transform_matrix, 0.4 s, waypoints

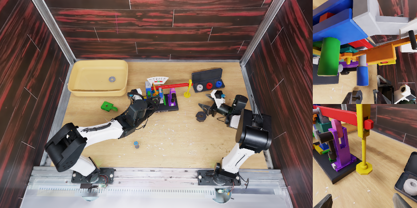R 379 -255 107, 59 79 -19, 80 -60 -2, 72. L 336 -3 180, 79 -52 -33, 6 -46 89, 30. Camera -137 -15 981, 49 2 -87, 2 -100 -1
right matrix: 0.129 0.798 0.588 0.379 0.137 -0.602 0.787 -0.255 0.982 -0.020 -0.187 0.107; gripper: 0.072
left matrix: 0.615 0.062 0.786 0.336 0.716 -0.461 -0.524 -0.003 0.330 0.885 -0.328 0.180; gripper: 0.030

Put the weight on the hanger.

right matrix: 0.197 0.788 0.583 0.296 0.253 -0.615 0.747 -0.296 0.947 0.001 -0.320 0.048
